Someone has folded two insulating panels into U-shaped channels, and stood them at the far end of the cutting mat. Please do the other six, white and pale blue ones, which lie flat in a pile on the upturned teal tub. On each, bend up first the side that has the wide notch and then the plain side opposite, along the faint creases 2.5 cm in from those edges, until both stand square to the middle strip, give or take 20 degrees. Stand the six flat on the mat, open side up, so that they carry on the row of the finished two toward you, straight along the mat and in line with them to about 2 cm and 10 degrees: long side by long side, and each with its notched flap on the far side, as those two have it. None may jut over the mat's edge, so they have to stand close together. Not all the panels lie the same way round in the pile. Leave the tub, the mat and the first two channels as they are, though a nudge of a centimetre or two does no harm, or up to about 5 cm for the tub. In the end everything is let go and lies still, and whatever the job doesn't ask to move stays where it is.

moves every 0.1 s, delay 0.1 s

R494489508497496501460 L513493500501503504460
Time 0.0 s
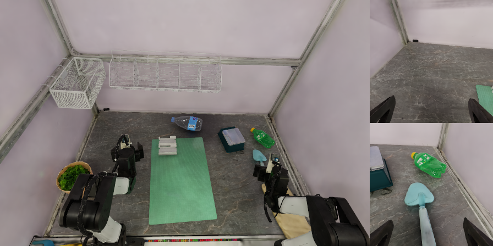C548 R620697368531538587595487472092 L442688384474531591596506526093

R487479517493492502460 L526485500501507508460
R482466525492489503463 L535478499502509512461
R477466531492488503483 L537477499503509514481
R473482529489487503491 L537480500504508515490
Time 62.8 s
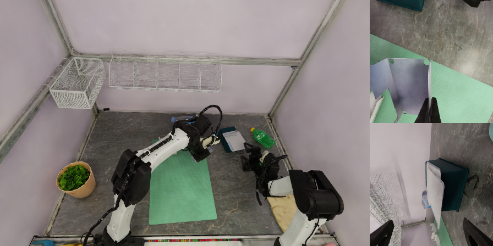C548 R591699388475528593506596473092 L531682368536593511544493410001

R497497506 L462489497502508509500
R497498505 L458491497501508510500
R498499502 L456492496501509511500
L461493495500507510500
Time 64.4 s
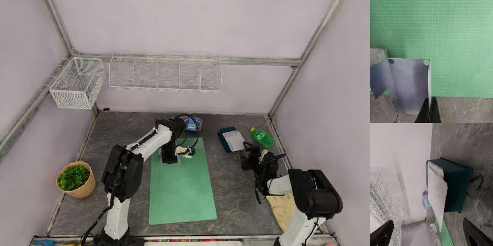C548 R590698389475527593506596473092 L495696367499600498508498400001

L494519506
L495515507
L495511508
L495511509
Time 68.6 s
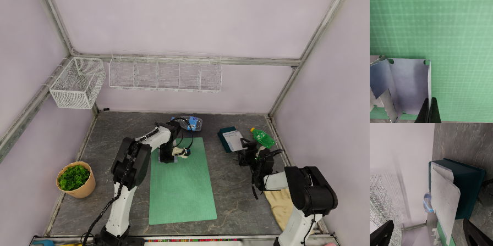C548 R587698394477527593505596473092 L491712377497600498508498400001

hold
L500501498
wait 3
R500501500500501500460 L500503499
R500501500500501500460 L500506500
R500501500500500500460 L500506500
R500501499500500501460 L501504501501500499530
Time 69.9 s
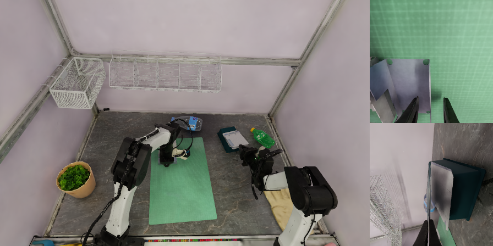C548 R587698394477527593505596473002 L491713377497600497508498400030

R502501493
R502501493
R502500494
R502500495 L501499502
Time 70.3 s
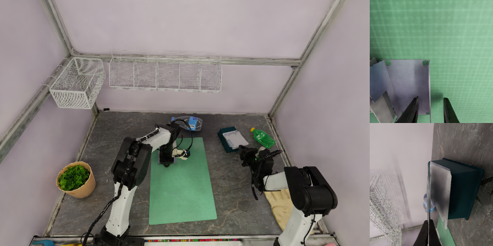C548 R587698394477527593505596473002 L491714377497600497508497400030

R502500495 L501498502
R501500496 L501498502
R501499497 L501498502
L501498502
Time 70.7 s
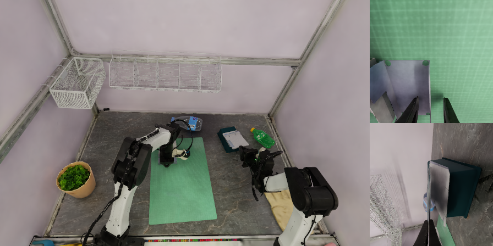C548 R587698393477527593505596473002 L491714377497600497508497400030

hold
hold
hold
hold
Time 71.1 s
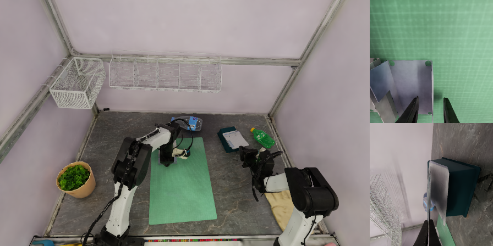C548 R587698392477527593505596473002 L491713378497600498508498400030

R499500502500500500540 L500488499
R499500503500500500540 L500475499
R498500506500500500540 L500464499
R498500508500500500540 L499458497
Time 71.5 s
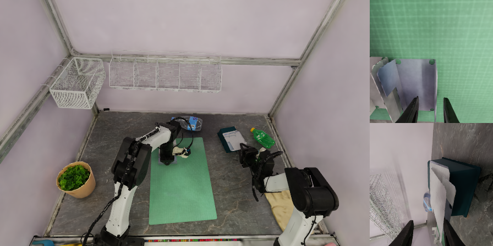C548 R587698392477527593505596473047 L492709379498600499508499400030

R499500508500500500540 L498466494499477500500
R499501508500500500526 L497476492499453500500
R499503506499500500510 L497483491500434499500
R499504505 L498485494501423499500
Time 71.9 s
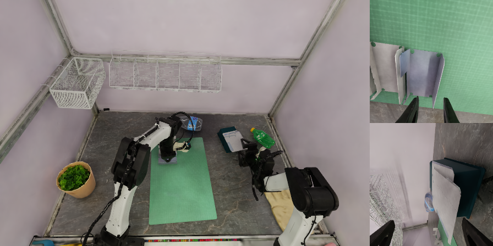C548 R587697393477526594505597474092 L491705379497600496537498407030

R499504505 L499485496502418499500
R499504505 L499486496502415499500
R500505504 L499487496502414499500
R500507502 L499487496502413499500
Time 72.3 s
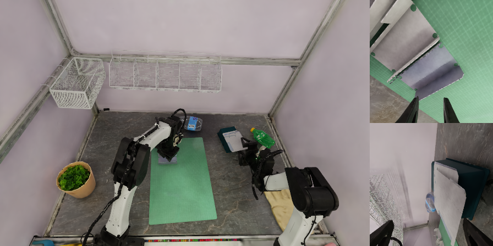C548 R587696395477525594505597475092 L491704378498600496592500460030

R501508499 L506473494502431494540
R500506497 L513460493503448490540
R501503497 L513460493504468490540
R500502497 L517456493504476488524
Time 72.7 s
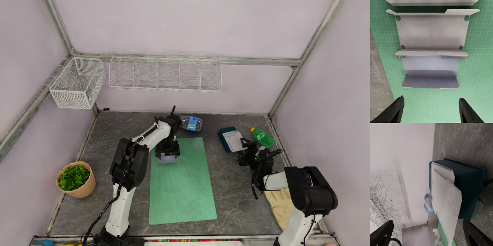C548 R587697394477527594505596473092 L492699377505600499599495516078

R500502497 L521454493504480486514
R500502497 L519462493503485488500
R500502497 L525459491503486487500
R500502497 L529457490504486485500
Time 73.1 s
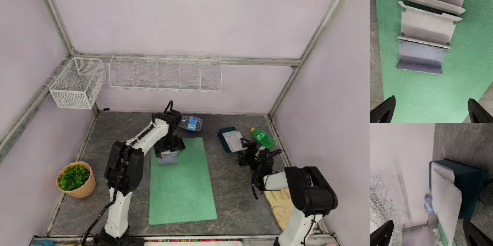C548 R587697394477527594505596473092 L497691376514599503594486532092

R500502497 L524463491503489488500
R501502497 L528461491504489486500
R500501498 L532460492504488484500
L527466493504490487500
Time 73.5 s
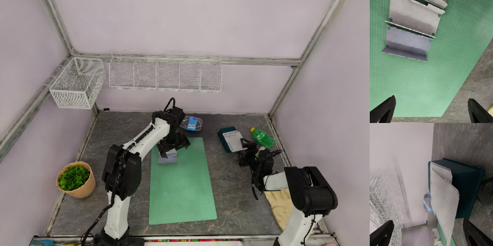C548 R587698394477528593505596473092 L504684373524597505588476542092

L533465493505491485500
L537464494505491483500
L532468496505492485500
L534470495505493485500
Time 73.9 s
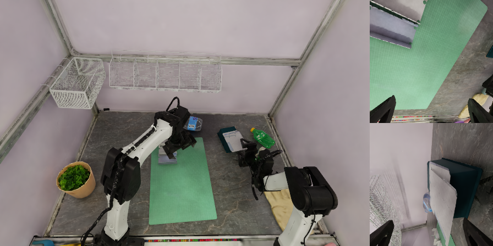C548 R587698394477528593505596472092 L513678371534594509581466548092

R500498500 L533473495505493485500
L533475494505494485500
L525478494505495488500
R500498500 L521481495504496489500
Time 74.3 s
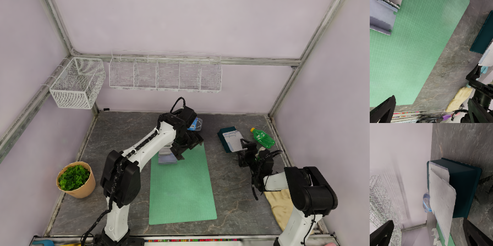C548 R587699394477528593505596472092 L521675370542590513575458551092

R500498500 L519483497504496490500
R500498500 L519484496504497490500
R500498501 L519484495504498490500
R500498501 L517483495504498490500
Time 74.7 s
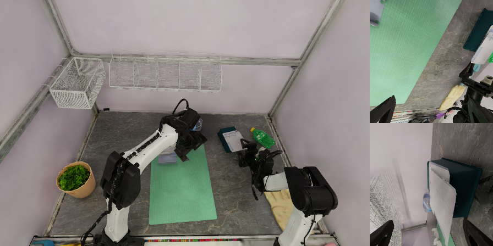C548 R587698394477528593505596473092 L525675369545588515571454553092

L515482496504498491500
L515482496504498491500
L515482496505499491500
L513483496504499492500
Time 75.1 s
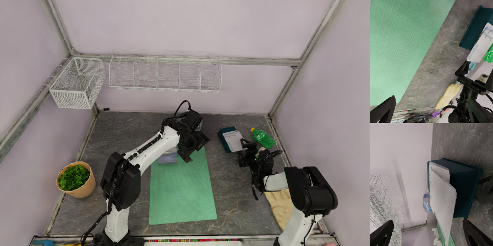C548 R587698394477528593505596473092 L528675369548586517568451554092

L509483496504500493500
L507483497504500494500
L506483497504500494500
L505484496504500495500
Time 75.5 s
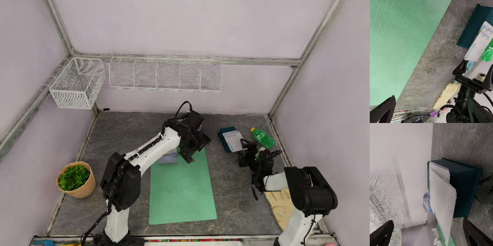C548 R587698394477528593505596473092 L529675369549585517567450555092

L505484496504501495500
L505485497503501495500
L504490499502501497500
L502498500
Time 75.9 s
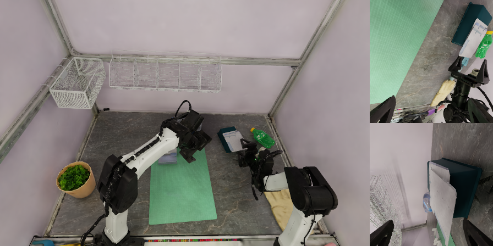C548 R587698394477528593505596473092 L531670368553582520565445552092

L501502500
L500502500
L500502500
L500502500
L500502500
L500502501
L500502500
L500502500
L500502500
L500502500
L500502501
hold
L500502500
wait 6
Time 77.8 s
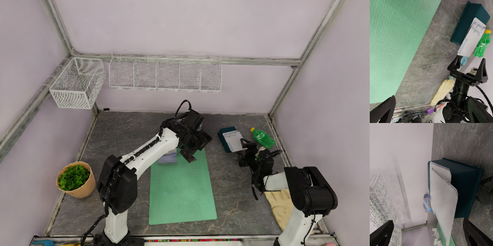C548 R587698394477527593505596473092 L531671368553582520565445553092

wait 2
R499500497
R498500494
R499500495
R500500495
R500501495
R499502494
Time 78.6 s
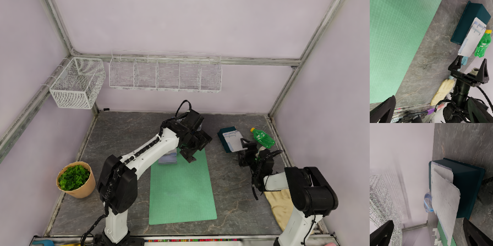C548 R587698394477527594505596473092 L531671367553583519565446553092

R500502494499500500460
R500503494499500500460
R499503495499500500460
R499503497500500500475
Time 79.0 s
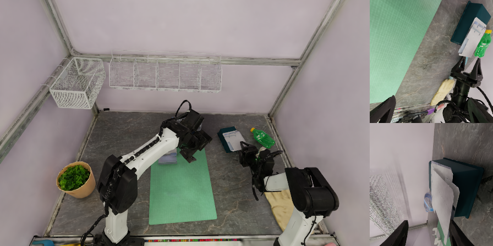C548 R587698393477527593505596473044 L531671367553583519565446553092

R499502499500500500485
hold
R500501498
R500501496
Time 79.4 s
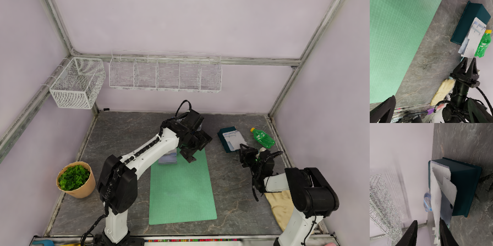C548 R587698392477527594505596473029 L531671367553583519565446553092

R501501495
R501499495
R501498497
R501498499
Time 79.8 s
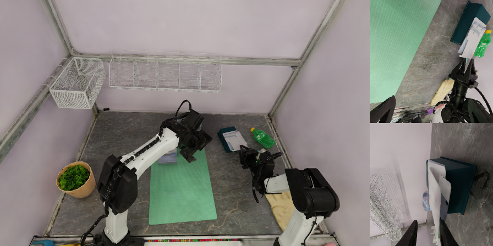C548 R587698391477528593505596473029 L531671367553583519565446553092

R501499500500500500540
R501499500500500500540
R501499500500500500540
R501499500500500500525
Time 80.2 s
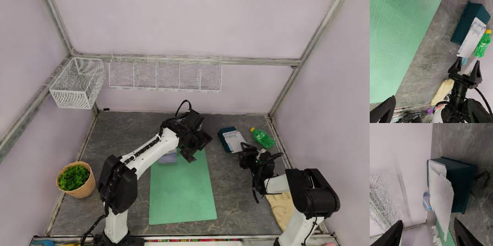C548 R587698391477527593505596473077 L531671367553583519565446553092

R501500500500500499515
hold
R501501502
R501501503
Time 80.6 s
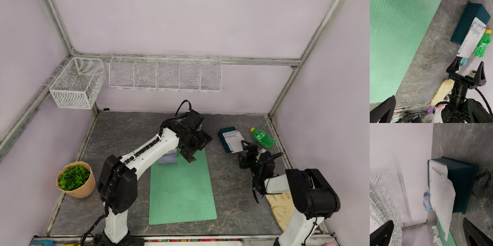C548 R587698391477527594505596474092 L531671367553583519565446553092

R500500504
R500500506
R500500506
R501500506
R500501505
R500501505
R500501505
R501501505
R500503504
R500505502
R500507500
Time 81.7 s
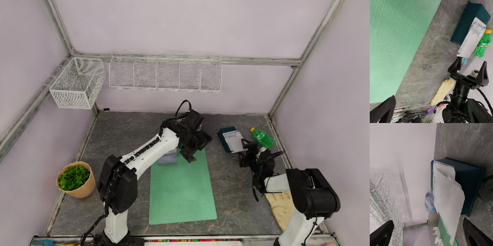C548 R587696392477526594505597475092 L531671367553583519565446553092

R500507500
R500506500
R500505500
R500503500
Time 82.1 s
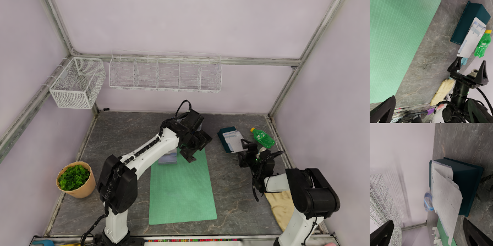C548 R587698392477527593506596473092 L531671367553583519565446553092

hold
hold
hold
R500500501500500501460
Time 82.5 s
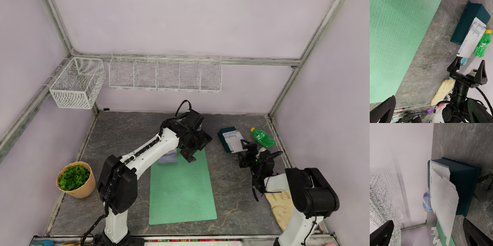C548 R587698392477528593506596473092 L531671367553583519565446553092

R500500501500500501460
R500500501500500501460
R499499501500500501460
R500499499500500501460
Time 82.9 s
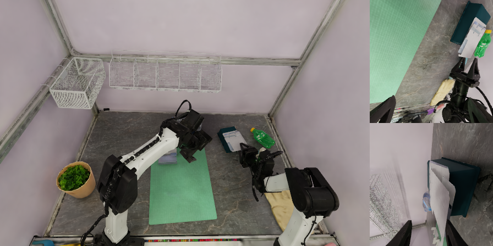C548 R587698392477528593506596473025 L531671367553583519565446553092

R501499497500500501476
R502500495500500501494
R501500494
R501500494
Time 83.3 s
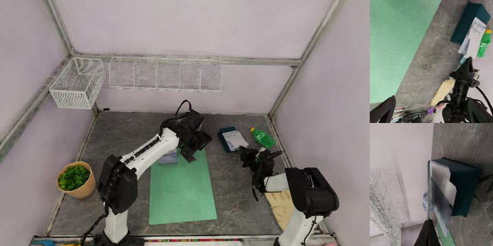C548 R587698392477528593506596473001 L531671367553583519565446553092

R501500494
R501499494
R501500494
R501499494
R501498495
R501498497
R501498498
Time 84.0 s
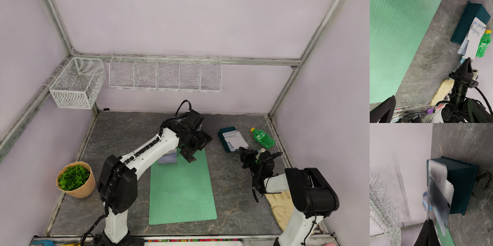C548 R587698391477527593505596473001 L531671367553583519565446553092

R501498499
R501498500
R501498500
R501498500
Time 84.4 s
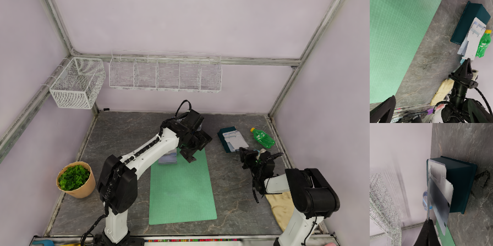C548 R587698391476527593505596473001 L531671367553583519565446553092

R500498500
hold
hold
hold
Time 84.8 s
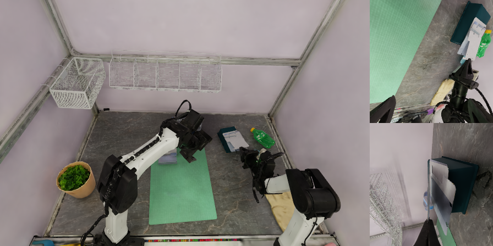C548 R587698391477527593505596473001 L531671367553583519565446553092

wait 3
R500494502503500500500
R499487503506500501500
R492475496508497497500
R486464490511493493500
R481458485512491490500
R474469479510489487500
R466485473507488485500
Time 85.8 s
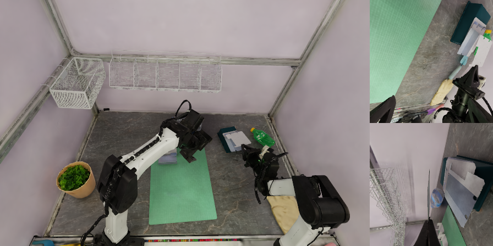C548 R585685388473517595512598486000 L531671367553583519565446553092

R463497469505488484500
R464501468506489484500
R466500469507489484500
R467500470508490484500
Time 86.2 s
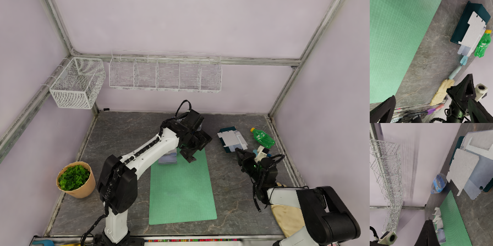C548 R573684377462518591526596492000 L531671367553583519565446553092

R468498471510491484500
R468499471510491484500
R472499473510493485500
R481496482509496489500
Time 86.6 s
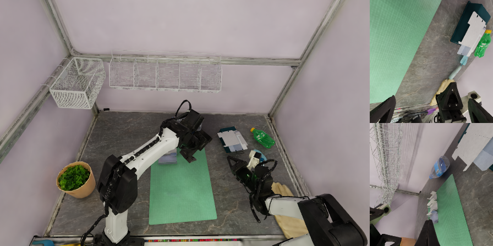C548 R562685366454519587540591502000 L531671367553583519565446553092

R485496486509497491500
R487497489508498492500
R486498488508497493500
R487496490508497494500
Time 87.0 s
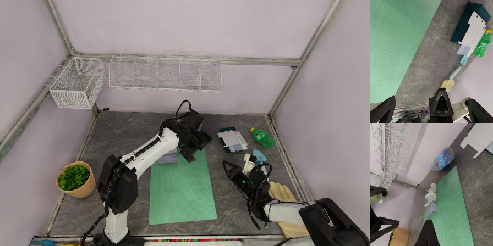C548 R557686361450519585547588508000 L531671367553583519565446553092

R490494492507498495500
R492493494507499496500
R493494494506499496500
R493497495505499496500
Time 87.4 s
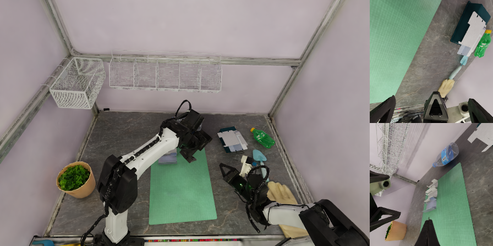C548 R554685359449518584551585513000 L531671367553583519565446553092

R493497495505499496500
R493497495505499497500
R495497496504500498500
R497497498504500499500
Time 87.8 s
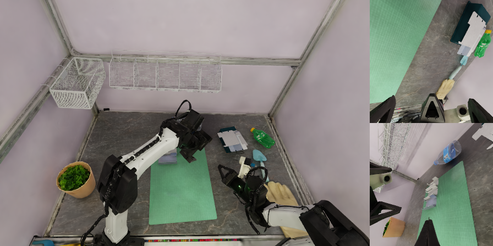C548 R553686357447518583553583515000 L531671367553583519565446553092

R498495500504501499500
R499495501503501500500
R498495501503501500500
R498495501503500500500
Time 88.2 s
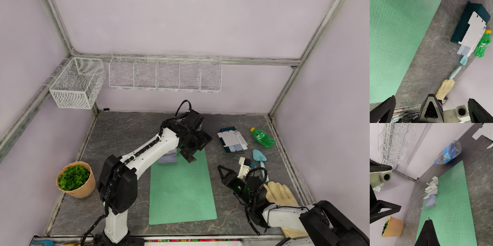C548 R553685357448518583553583516000 L531671367553583519565446553092

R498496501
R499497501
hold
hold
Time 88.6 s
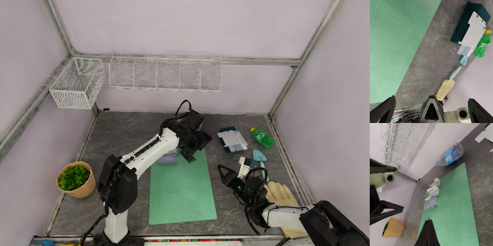C548 R552684357448515584553583518000 L531671367553583519565446553092

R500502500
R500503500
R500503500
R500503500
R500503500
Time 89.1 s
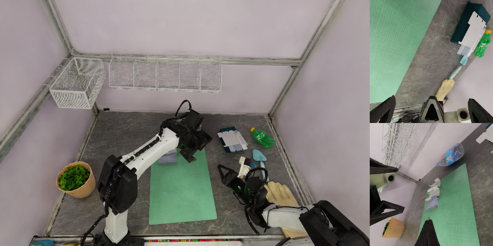C548 R552684357448515584553583518000 L531671367553583519565446553092

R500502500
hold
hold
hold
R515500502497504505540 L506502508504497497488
